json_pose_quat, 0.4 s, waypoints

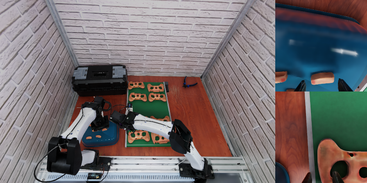R 259 121 82, 53 1 -85, 0 -100 -1, 28. L 187 275 92, -4 -11 -99, 34 -94 9, 41. Camera -110 72 900, 60 1 -80, 6 -100 4
{"right": {"position": [0.259, 0.121, 0.082], "rotation": [0.005, -0.962, -0.001, -0.275], "gripper": 0.028}, "left": {"position": [0.187, 0.275, 0.092], "rotation": [0.049, 0.984, 0.170, -0.029], "gripper": 0.041}}

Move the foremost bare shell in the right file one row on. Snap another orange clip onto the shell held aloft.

{"right": {"position": [0.264, 0.118, 0.061], "rotation": [0.001, -0.962, -0.011, -0.273], "gripper": 0.030}, "left": {"position": [0.191, 0.275, 0.083], "rotation": [0.047, 0.985, 0.166, -0.023]}}
